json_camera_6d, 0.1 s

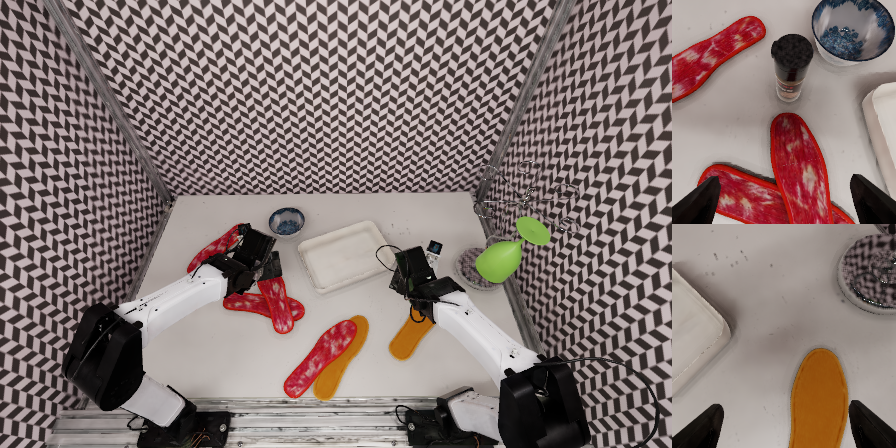R 220 153 872, 23 3 97, 92 33 -22, 89. L -218 115 907, -11 2 99, 98 -19 11, 93. Camera 896, -2 -63 -78
{"right": {"position": [0.220, 0.153, 0.872], "rotation": [0.324, -0.945, -0.050, 0.918, 0.327, -0.225], "gripper": 0.089}, "left": {"position": [-0.218, 0.115, 0.907], "rotation": [-0.191, -0.982, -0.004, 0.975, -0.191, 0.113], "gripper": 0.093}}

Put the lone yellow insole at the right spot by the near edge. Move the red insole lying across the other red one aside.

{"right": {"position": [0.221, 0.208, 0.853], "rotation": [0.548, -0.794, 0.264, 0.815, 0.436, -0.381], "gripper": 0.089}, "left": {"position": [-0.193, 0.153, 0.897], "rotation": [-0.322, -0.884, 0.340, 0.935, -0.240, 0.262], "gripper": 0.093}}
